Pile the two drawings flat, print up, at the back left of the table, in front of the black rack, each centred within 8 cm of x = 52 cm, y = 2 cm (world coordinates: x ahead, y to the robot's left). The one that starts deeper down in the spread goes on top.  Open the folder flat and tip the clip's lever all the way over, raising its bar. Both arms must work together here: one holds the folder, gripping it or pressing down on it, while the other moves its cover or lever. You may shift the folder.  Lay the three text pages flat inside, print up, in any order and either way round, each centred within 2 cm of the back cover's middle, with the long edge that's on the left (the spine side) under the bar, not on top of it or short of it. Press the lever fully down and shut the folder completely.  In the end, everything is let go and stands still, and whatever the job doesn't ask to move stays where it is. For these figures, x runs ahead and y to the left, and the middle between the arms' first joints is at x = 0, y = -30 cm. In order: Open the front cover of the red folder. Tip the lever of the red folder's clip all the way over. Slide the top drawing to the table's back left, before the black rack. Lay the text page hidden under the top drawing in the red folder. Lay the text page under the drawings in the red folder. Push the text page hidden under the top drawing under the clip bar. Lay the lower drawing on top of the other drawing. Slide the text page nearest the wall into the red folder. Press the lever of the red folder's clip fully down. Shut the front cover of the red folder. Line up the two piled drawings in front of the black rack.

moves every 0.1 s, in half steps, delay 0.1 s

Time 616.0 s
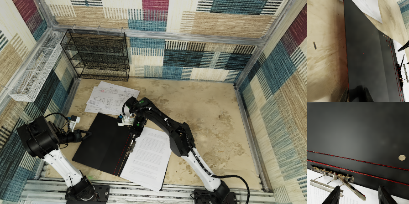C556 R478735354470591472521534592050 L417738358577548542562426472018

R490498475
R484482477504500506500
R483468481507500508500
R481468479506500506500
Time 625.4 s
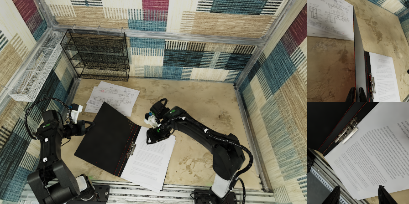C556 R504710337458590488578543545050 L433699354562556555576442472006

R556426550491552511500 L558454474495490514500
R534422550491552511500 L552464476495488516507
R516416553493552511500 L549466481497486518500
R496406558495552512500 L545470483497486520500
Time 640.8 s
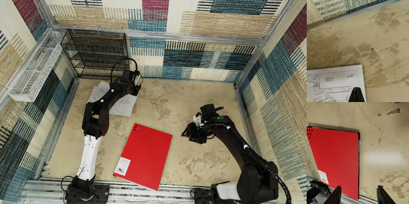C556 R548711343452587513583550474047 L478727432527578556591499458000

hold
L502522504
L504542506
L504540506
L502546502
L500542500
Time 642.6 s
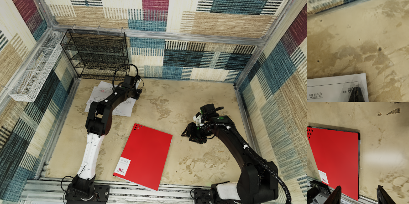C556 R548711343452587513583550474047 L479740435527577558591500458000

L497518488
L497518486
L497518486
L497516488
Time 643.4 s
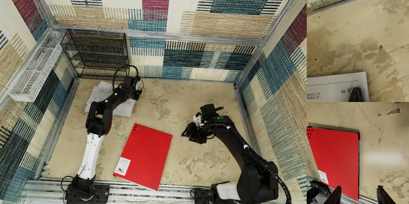C556 R548711343452587513583550474047 L479742434527577558591500458000

L497506492
L499506490
L499506492
L497506492
L497506492
L497506492
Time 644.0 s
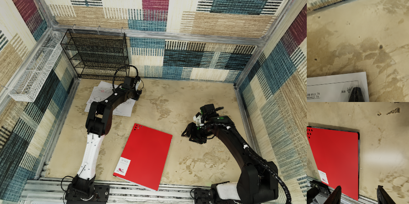C556 R548711343452587513583549474047 L479742434527577558591500458000

L489506489
L479506487
L475506484
L473506484494500502500
L471508486494500504500
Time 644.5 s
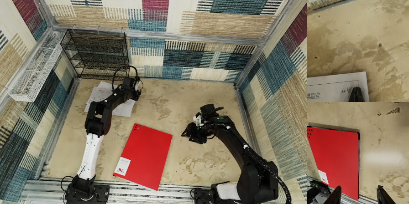C556 R548711343452587513583550474047 L478741433529576558590498457000

L467506488494498504500
L465506488494498504500
L461506489494498506500
L463506493496498506500
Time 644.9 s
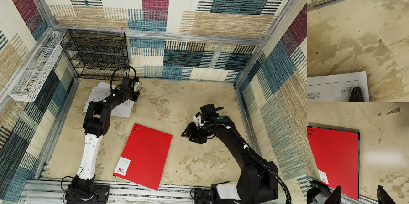C556 R548711343452587513583550474047 L477741432530576557590497456000

L468506494496496506500
L470506496496496506500
L472506498496496506500
L472506498496496506500
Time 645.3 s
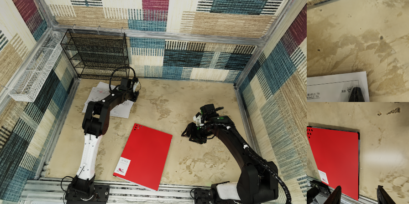C556 R548711343452587513583550474047 L476742431531576557590497456000

L472506498496496506500
L474506498496496506500
L476506498496496506500
L482506499498496506500
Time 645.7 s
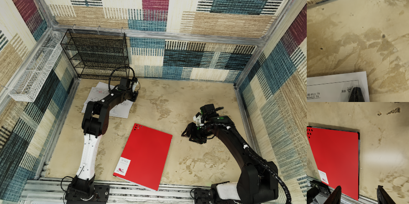C556 R548711343452587513583550474047 L475741431530577556590497456000

L488506501498496504500
L492506501
L494506500
L496504500
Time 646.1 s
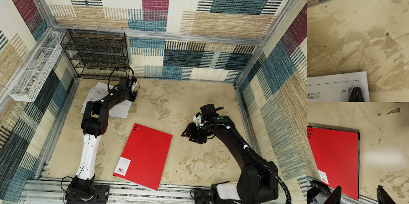C556 R548711343452587513583550474047 L474742431529577556590498456000

L496504500
L496504500
L496504500
L498504500
L498504500
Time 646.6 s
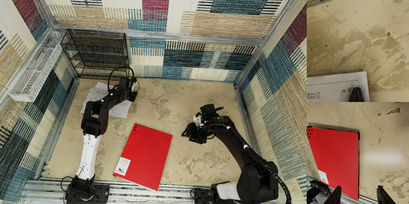C556 R548711343452587513583550474047 L473742431528578556590499457000

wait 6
L500476504504500500490
L501448508510500497500
L495420482508498497514
L491392459508498495511
L491366432506496494524
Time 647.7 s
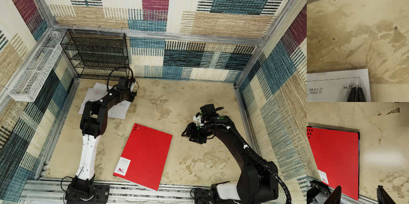C556 R548711343452587513583550474047 L467741425521582553592502461013

L501340430511498489515
L524348470521502484522
L529360482523504482514
L527384482521504482507
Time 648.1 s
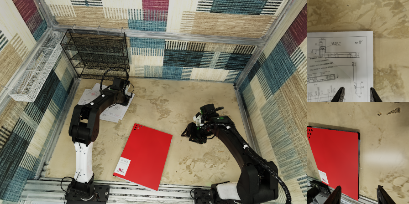C556 R548711343452587513583550474047 L461728413515585550594504466040

L521400460515502483500
L526404476517504481500
L525394480521502481509
L521394479523500480509
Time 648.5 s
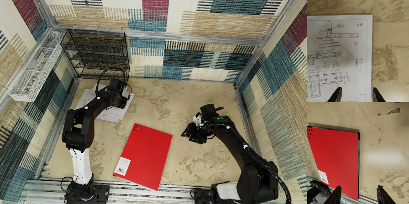C556 R548711343452587513583550474047 L458724403512588545595504468043

L513398461519498483505
L519406481521500481500
L519408481521500481509
L514414475519500481509
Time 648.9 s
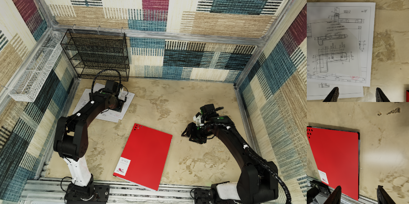C556 R548711343452587513583550474047 L453717393509589544596504472053

L509416457515500483505
L518416477519502483500
L519416479519500483509
L514422473519500483509
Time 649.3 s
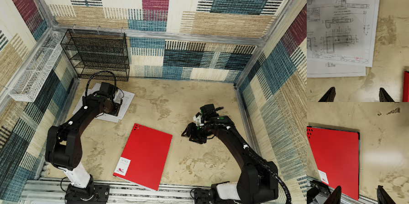C556 R548711343452587513583550474047 L449712383506591541597505475062

L509426461515498483505
L512428473517500483500
L519430485519500483509
L521438490519502483509
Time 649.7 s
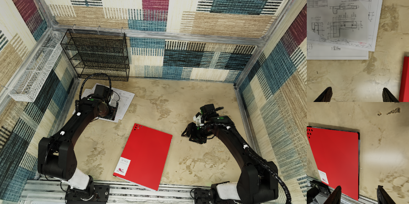C556 R548711343452587513583550474047 L445708374504592539598505479069

L521444490517502483505
L524444496519502483500
L526444504521504482500
L529448510521504482500
